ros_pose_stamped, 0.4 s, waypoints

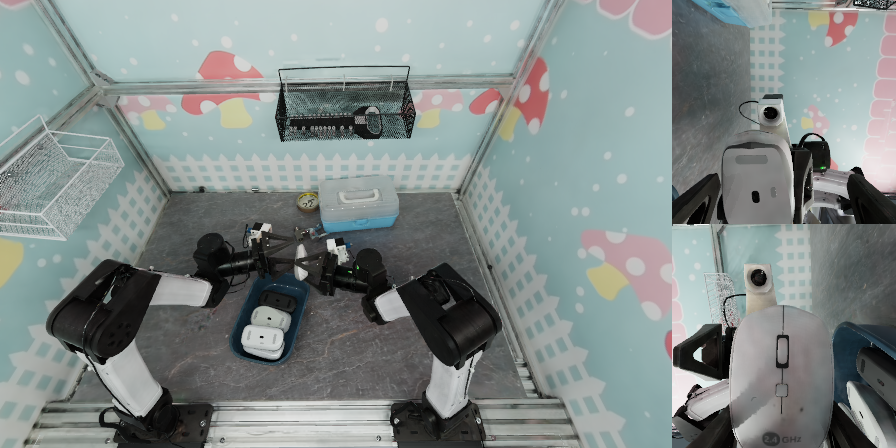R 313 5 156, 25 97 -6, -8 -4 -100, 59. L 352 39 175, 25 -97 -2, 3 -1 100, 92. Camera -53 -78 797, 63 0 -78, 0 -100 0
right_pose: {position: {x: 0.3131, y: 0.0054, z: 0.1556}, orientation: {x: -0.719, y: 0.115, z: -0.066, w: 0.682}}
right_gripper: {position: 0.0587}
left_pose: {position: {x: 0.3516, y: 0.0395, z: 0.1746}, orientation: {x: 0.708, y: 0.098, z: 0.077, w: 0.695}}
left_gripper: {position: 0.0917}

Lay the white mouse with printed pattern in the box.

right_pose: {position: {x: 0.3151, y: 0.0134, z: 0.1716}, orientation: {x: -0.705, y: 0.091, z: -0.083, w: 0.698}}
right_gripper: {position: 0.0175}
left_pose: {position: {x: 0.3555, y: 0.0274, z: 0.1706}, orientation: {x: 0.703, y: 0.107, z: 0.088, w: 0.698}}
left_gripper: {position: 0.0928}
